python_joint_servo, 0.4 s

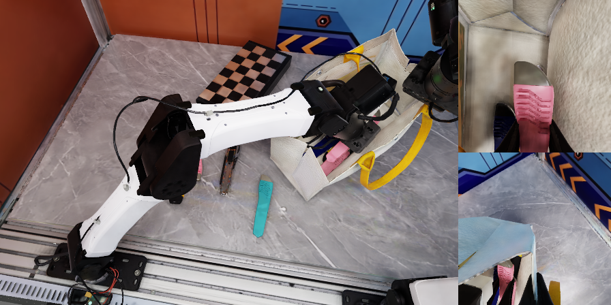R joints 13 82 92 -71 24 42, 332 -299 281, 53 -31 -79, -56 -83 -5, 4. L joints -58 134 124 -36 -8 -13, 341 -212 147, 48 -51 -71, -70 -72 4, 30. Camera -120 3 687, 55 9 -83, 16 -99 0
right.servo_j([0.235, 1.430, 1.597, -1.236, 0.426, 0.731])
right.gripper.move(0.004)
left.servo_j([-1.020, 2.339, 2.162, -0.626, -0.135, -0.224])
left.gripper.move(0.030)

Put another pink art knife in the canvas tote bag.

right.gripper.move(0.000)
left.servo_j([-1.033, 2.379, 2.191, -0.546, -0.144, -0.204])
left.gripper.move(0.000)
